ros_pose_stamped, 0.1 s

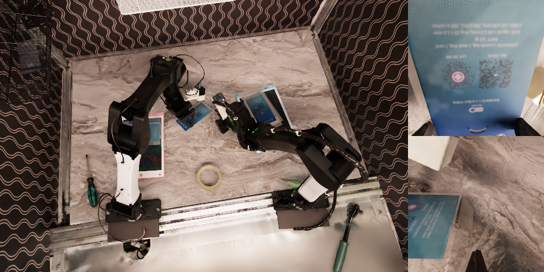R 347 -29 59, 66 46 -59, 58 -82 1, 0. L 316 96 77, -42 -26 -87, -71 -51 49, 75. Camera -25 36 918, 31 -1 -95, -7 -100 -2
right_pose: {position: {x: 0.3472, y: -0.0289, z: 0.0586}, orientation: {x: -0.850, y: -0.273, z: -0.431, w: 0.130}}
right_gripper: {position: 0.0000}
left_pose: {position: {x: 0.3163, y: 0.0964, z: 0.0766}, orientation: {x: 0.859, y: -0.444, z: -0.132, w: 0.217}}
left_gripper: {position: 0.0748}

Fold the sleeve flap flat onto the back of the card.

right_pose: {position: {x: 0.3420, y: -0.0201, z: 0.0601}, orientation: {x: -0.850, y: -0.266, z: -0.433, w: 0.134}}
left_pose: {position: {x: 0.3164, y: 0.0965, z: 0.0766}, orientation: {x: 0.859, y: -0.444, z: -0.132, w: 0.217}}
left_gripper: {position: 0.0618}
